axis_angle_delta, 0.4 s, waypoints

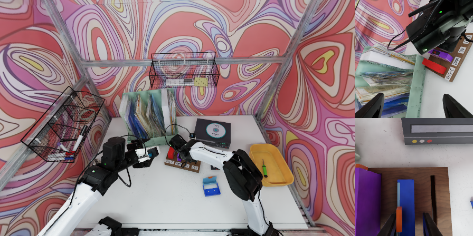R 380 -41 61, 49 -16 -86, -28 -96 2, 30. L 286 148 271, 70 -55 -46, -67 -26 -70, 75. Camera -89 3 843, 70 3 -71, 1 -100 -3

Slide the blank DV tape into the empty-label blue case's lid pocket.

right position: -0.1 -6.9 10.2; rotation: -0.38 0.33 0.87 6.1; gripper: 3.0
left position: 0.0 0.0 0.0; rotation: -0.72 -0.69 -0.07 0.1; gripper: 7.5
